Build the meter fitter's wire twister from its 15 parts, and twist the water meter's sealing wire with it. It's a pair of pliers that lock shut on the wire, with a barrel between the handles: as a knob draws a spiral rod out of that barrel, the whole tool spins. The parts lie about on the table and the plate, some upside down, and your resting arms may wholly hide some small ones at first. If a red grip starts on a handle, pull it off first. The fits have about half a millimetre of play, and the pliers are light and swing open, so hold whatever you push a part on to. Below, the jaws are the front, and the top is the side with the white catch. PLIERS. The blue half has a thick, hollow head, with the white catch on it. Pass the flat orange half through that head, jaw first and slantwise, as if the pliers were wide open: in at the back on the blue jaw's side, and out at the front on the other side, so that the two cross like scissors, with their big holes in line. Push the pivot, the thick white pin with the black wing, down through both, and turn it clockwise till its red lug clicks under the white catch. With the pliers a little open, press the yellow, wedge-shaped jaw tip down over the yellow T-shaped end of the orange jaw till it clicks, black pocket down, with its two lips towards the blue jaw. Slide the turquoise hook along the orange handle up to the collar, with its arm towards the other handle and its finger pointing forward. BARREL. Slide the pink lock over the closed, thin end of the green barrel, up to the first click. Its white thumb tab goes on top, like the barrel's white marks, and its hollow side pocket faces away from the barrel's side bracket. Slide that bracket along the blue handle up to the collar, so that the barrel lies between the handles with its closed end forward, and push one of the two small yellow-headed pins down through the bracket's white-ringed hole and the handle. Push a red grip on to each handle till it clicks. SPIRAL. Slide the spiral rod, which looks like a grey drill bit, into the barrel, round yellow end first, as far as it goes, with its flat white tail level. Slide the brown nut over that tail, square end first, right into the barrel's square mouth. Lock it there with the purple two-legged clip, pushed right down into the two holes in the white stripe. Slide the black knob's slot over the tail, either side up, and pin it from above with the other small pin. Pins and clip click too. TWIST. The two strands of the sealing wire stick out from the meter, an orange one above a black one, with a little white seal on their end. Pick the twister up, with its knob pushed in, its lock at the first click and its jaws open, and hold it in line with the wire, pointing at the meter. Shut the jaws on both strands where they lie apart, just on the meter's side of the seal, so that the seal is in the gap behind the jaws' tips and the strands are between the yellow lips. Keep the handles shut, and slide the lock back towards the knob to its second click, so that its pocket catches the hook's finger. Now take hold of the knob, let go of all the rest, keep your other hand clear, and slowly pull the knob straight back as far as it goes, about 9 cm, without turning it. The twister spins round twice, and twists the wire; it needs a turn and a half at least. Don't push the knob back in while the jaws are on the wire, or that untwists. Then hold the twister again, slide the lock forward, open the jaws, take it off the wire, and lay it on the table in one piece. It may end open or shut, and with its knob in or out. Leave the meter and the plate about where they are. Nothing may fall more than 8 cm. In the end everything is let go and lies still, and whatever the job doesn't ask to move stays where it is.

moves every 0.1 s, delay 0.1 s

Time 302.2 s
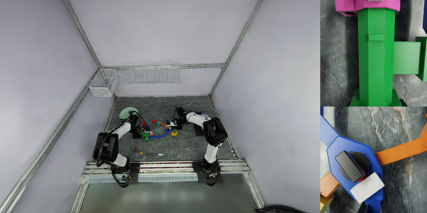C552 R527716353451587496490499599013 L456719336528596503517498401039

L499496502
L499496503
L499496504
L499497504
L499498502
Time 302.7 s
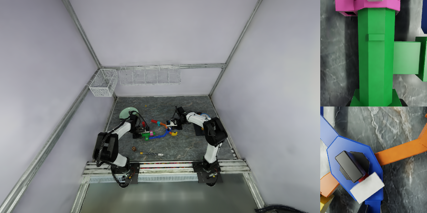C552 R527716353451587496490499599013 L456718337528596503517499402039

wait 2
L500500503502500501490
L502500504503500502490
L504501504502499502490
L506502503
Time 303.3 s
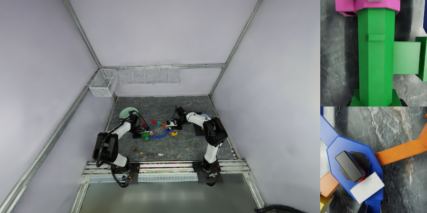C552 R527716353451587496490499599013 L456718337527596504518499402039

L508502503501500500490
L509501504
R499500500500500501490 L508501503
R500500501 L505501503
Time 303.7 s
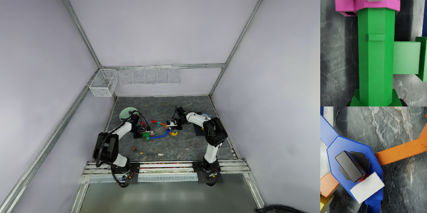C552 R527716353451587495490500599013 L458718337527596504518499402039

L503500501
L502500501
L502501501
L502501501
L502501501
L502501501
L502500501
L501501501
L501501501
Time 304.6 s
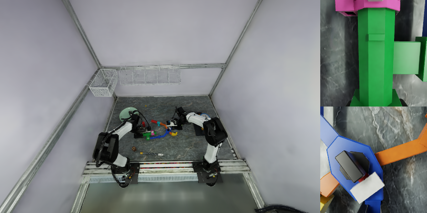C552 R527716353451587495490499599013 L459718337527596504518499402039

hold
hold
hold
hold
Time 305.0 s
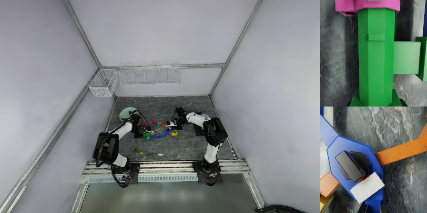C552 R527716353451587496490499599013 L459718338527596505518500402039

hold
R498499499 L507502501498500499490
R496498499499499501490 L514503503497500498490
R496498499 L518503505498500498490
R497498500 L518503507
R497498500 L517502506
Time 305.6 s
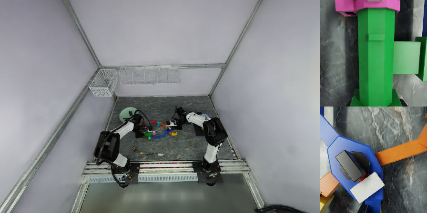C552 R527716353450587495489499599013 L463718338527596504516499401039

R497498500 L517501506
R497498500 L517501506
R497498501 L518500507
R497498501 L518500507
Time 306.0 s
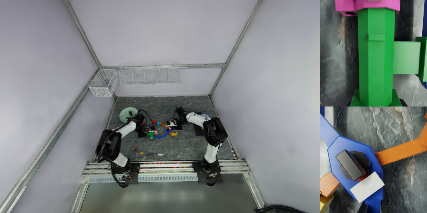C552 R527716353450587495489500599013 L467718339527596503516499401039

R497498501 L519500507
R497498501 L519501507
R497498501 L518501507
R498499501 L518502507
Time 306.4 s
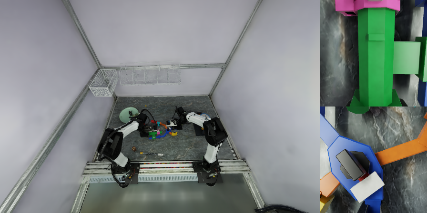C552 R526716353450586495489500599013 L472718339527596503516499401039

R498500501 L518502507
L513502506
L511503505
L510503505
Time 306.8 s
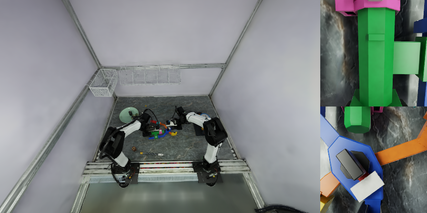C552 R526715353450586495489500599013 L477717340528596504516499401039

L510503505
L510502505
L510502505501500499490
L509502504
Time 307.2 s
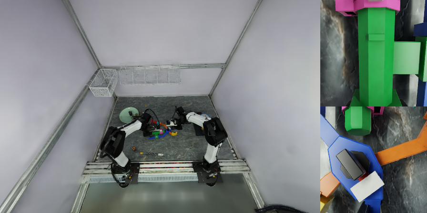C552 R526716353450587495490500599013 L477718341527596503517499401039

L509502504
R500501501 L506502503
R502502501 L503501501500500500490
R503502501501500499490 L501500500
R502502501
R502502501
R502502501
R502502501
R502502501
R502502501
R502502501
R502502501
R502502501
R502502500
R502502500
R502502500
R502502500
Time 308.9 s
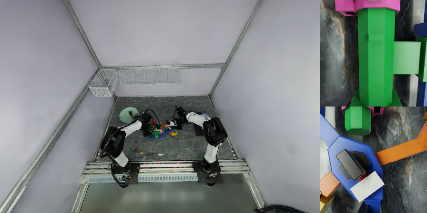C552 R527716354450587495489500599013 L477718341526596504517499401039

R502502499
R502501499 L501500500499500500516
R502501499 L501500500499500500516
R502501499 L501500500499500500515
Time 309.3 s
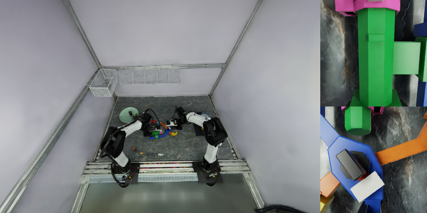C552 R526716354450586496489498599013 L478718341527596504516500401053

R504501498 L497501499
R505501497 L495502499
R504501497 L495502499
R504501497 L495501498
R504501497 L495500496
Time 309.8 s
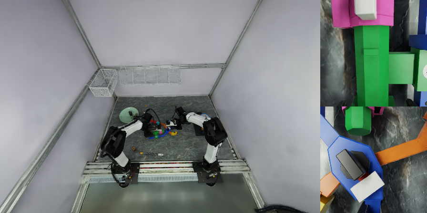C552 R526716354450586496489498599013 L479718341527596504516500401054

R504501498 L493492495498500502500
R502500499 L491484494
R501500500 L486472497500501505500
L483462500502501507500
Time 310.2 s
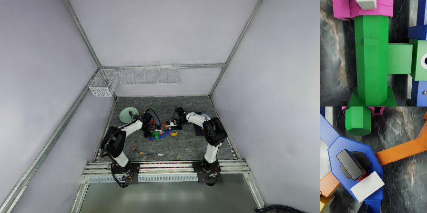C552 R527716353451587495489500599013 L477716339525597500516496401054

R504499499 L479464505504504514500
R507499496501499502490 L475473508505506521500
R513499491 L473483508504507526493
R518497489501499504490 L472490508503508529493
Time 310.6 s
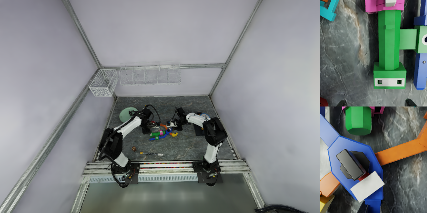C552 R528718351451587493489501599013 L474705344514599506514504401052

R521494487502499504490 L474494507501510530500
R521495486501499505490 L474494508502510531500
R516498487501499505490 L474492510502511531500
R512500490501499505490 L475491510502511531500
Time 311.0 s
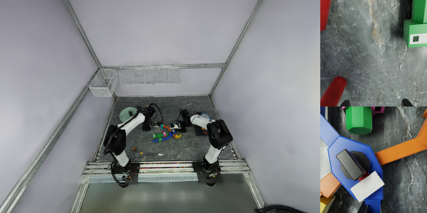C552 R537718347451587495490501599013 L470703348490599508504508400048

R506503494501499505490 L476491511502512531500
R502504497501499504490 L477491512502512531500
R499504498500499503490 L479491513501513531500
R499503498 L480491514501513531500
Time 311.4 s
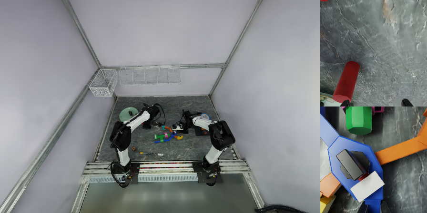C552 R538719346448585495490499599013 L467702353467594512491509401048

R500503497 L482491514501513531500
R500503497 L483491513501513530500
R500503497 L485491509501511524500
R501502497 L486490508500510522500
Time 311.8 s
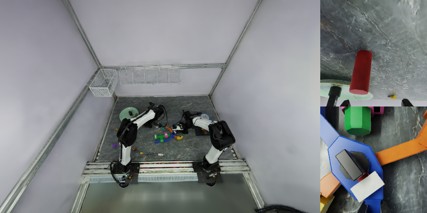C552 R538720346447585495489499599013 L466703357448584517479506403048

R501502497 L488490508500510520500
R501502498 L491490509500510520500
R501502498 L492492506500509518500
R501502498 L493493505500508517500
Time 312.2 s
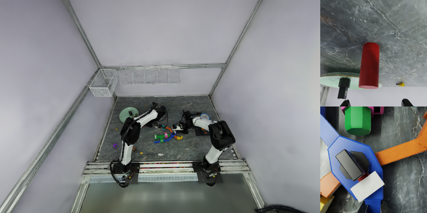C552 R538720346447585495489499599013 L466703360441578521472504404048

R501502498 L494493505500508516500
R501502498 L494493505500507514500
R501502498 L494493503499506512500
R501502498 L493492501499504510500
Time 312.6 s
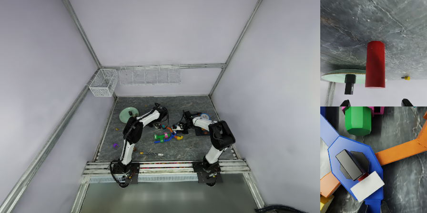C552 R538720346447584495489499599013 L466703361437574523469503405048

R501502498 L493492500499504509500
R501502498 L493492499499504508500
R501502498 L493493498499504508500
R500502498 L494494499500503507500
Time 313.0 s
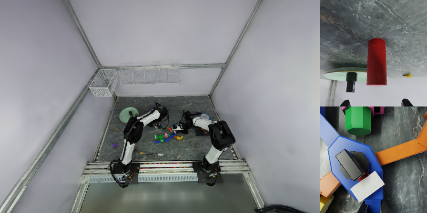C552 R538720346446584495489499599013 L465702362435572524467501406048

R500501499 L495496499500502505500
L496498499500501503500
L497500499
L498501499
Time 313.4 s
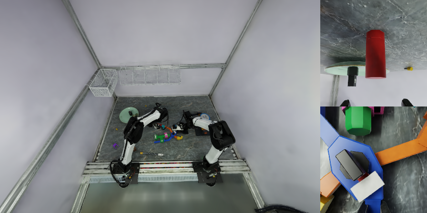C552 R538720346446584495489499599013 L465701362432569526465500406048

L499502498
L499502498
L500501499
L500500499
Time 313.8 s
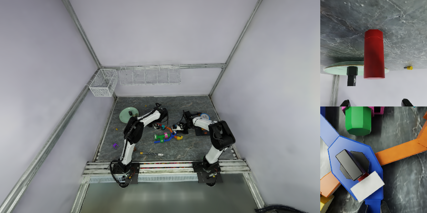C552 R538720346446584495489499599013 L464701361432569525465499406048

hold
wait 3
L500505504501500499500
L498510508502501498500
L494517510502502498500
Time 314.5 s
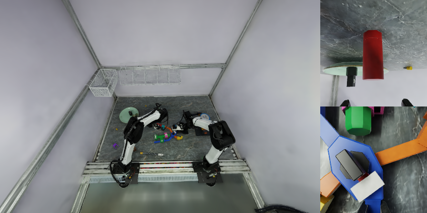C552 R538720346446584495489499599013 L464702361432569525464499407048

L492519511503502498500
L491516513504502497500
L494508513505501497500
L495503513505501497500
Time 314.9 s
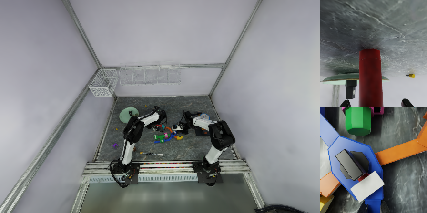C552 R538720346446584495489499599013 L461710362433570525463497407048

L495499512505501498500
L493499510504500499500
L492499509504500499500
L493497508504500499500
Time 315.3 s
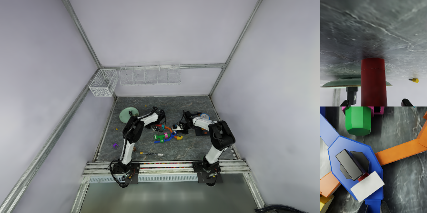C552 R538720346446584495489499599013 L460712363433570526462498408048

L493497506503500499500
L493496507503499499500
L494495507504499499500
L495494506504499499500
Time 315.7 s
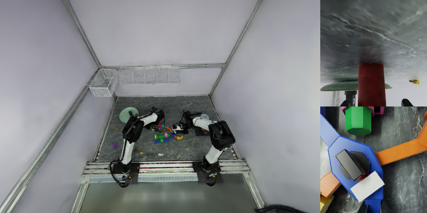C552 R538720346446584495489499599013 L459714363433570526462498407048

L496493506504499499500
L497492506504499499500
L497492506504500499500
L498492506504500499500
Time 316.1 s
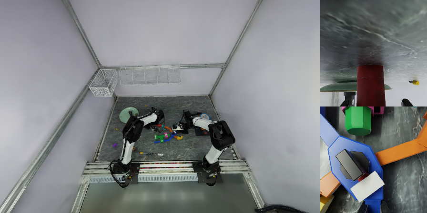C552 R538720346446584495489499599013 L458714363433570526462498407048

L498492505503500499500
L499494504
L500497502
hold
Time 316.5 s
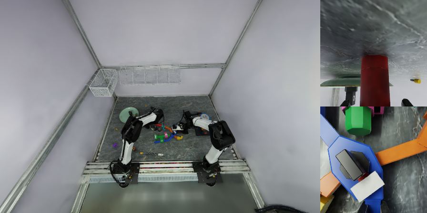C552 R538720346446584495489499599013 L457712364433569527462500407048

hold
hold
R501501500500500500514 L501500501500500499460
R501501500500500500508 L501500501500500499460
R500501500500500500506 L501500501500500499473
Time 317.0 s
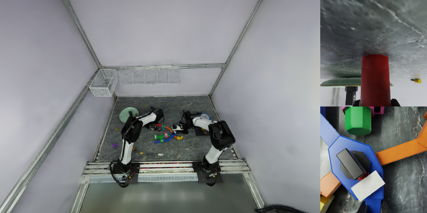C552 R538721345447585494489501599023 L457712364433569527462500407024

R499497501 L501500501500499499477
R499495502 L501500500500499499477
R499495503 L501500501500499499477
R500495502
R500495500 L499490498499500500490
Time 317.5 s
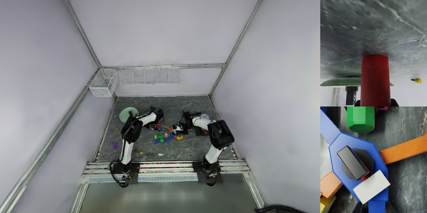C552 R538721345447585493489501599021 L458712365434569528462501407024

R501494499501499500500 L498481495497500501490
R504489498 L497468492497499500490
R508485497499499500500 L497458491497499497490
R510474500500499502500 L496467484497496490490
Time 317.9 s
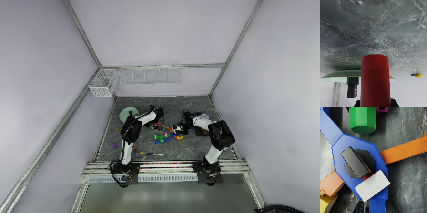C552 R539720344447585493489501599021 L458704365434570528462501407024

R510464503501500505500 L494481478495493484490
R496462500502500512509 L492497472493491481490
R481464495501500518509 L493508468491491479490
R470470486499498523505 L496513465490491477490
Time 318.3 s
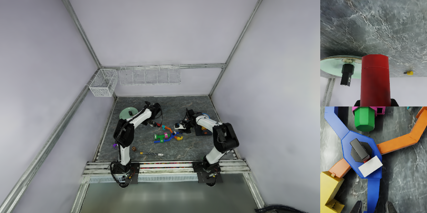C552 R541711345442582496490498599029 L454697360445581522471506405024

R466475480497497525500 L501513467492491475490
R465477474496496526500 L505511469494492474490
R465475474496496526500 L508512470495492474490
R471476479497496523500 L511512471495493473490
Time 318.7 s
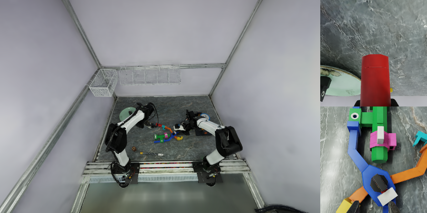C552 R533707337428569491487500599029 L452697350463592513482507402024

R477478484497497519500 L513513472495493473490
R484484492498498513500 L516514473495494472490
R490488496499499509500 L518514473496494472490
R493491499500499506500 L521514475496495471490
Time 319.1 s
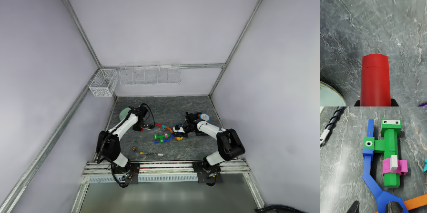C552 R529704333421560488486501599029 L452698342485599509492508401024

R494492499500499505500 L522514476497495471490
R494493499500499505500 L524514478497495470490
R494493499500499505500 L526514479498496470490
R495493498499499505500 L528514481498497469490
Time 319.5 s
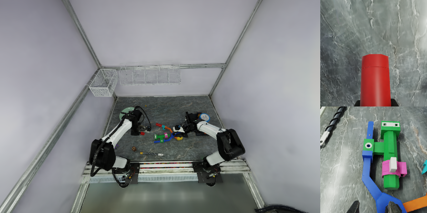C552 R529703333420559488486500599029 L454701334509599506501506400024

R496494498499499504500 L529513482499497469490
R497496499 L530513484499497468490
R498497499 L530512485500498468490
L530512486501498467490
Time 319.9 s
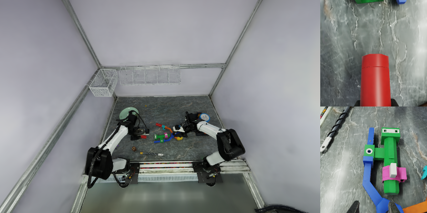C552 R528702333418556487485501599029 L458706327533594507508504400024

L530511487502499467490
L526505492502500474490
L524503494503501477490
L522502495503501479490
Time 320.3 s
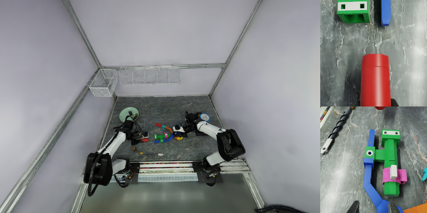C552 R527702333418556487485501599029 L462709323552585509513503401024

L519505491502500479490
L517503492501501481490
L515501494501501484490
L513501495500501486490
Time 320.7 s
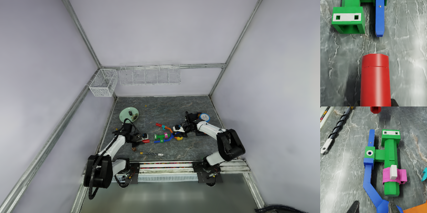C552 R527702333418556487485501599029 L464712320561578511515502401024

L512502492500501488490
L511503491499501489490
L510502492499501490490
L510500495499501491490
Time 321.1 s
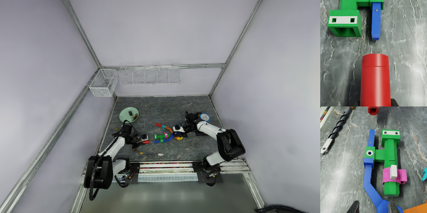C552 R527702333418556487485501599029 L465713319564576512516501401024

L509499496500501491490
L509499496499502492490
L509499495499502492490
L509499496499502492490
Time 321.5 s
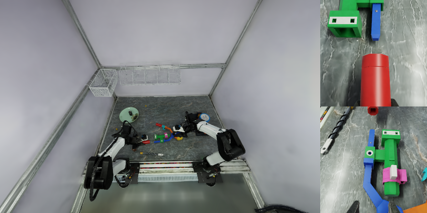C552 R527702333418556487485501599029 L465713319566575512517502401024

L508500496499502493490
L506500497499501495490
L504499499
L502499500
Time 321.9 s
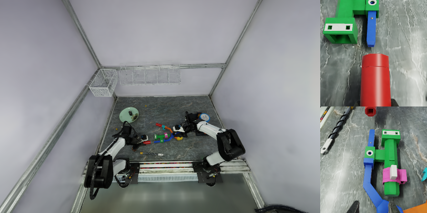C552 R527702333418556487485501599029 L467713318570571511516500401024

hold
hold
hold
hold
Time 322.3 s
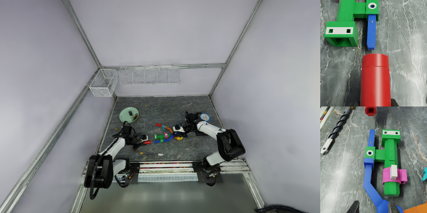C552 R527702332418556487485501599029 L467713318570570511515500401024

R498506500500501494505
R497511500499502489505
R492516498500502482505
R489519499501503477500
R487520499503505474500
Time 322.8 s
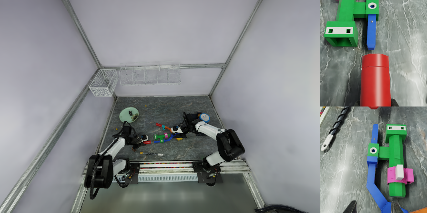C552 R524704330426565485483503599035 L467713318570570511515500401025

R488521500504507473500
R488520502506508475500
R487519504507508477500
R486521506506508483500
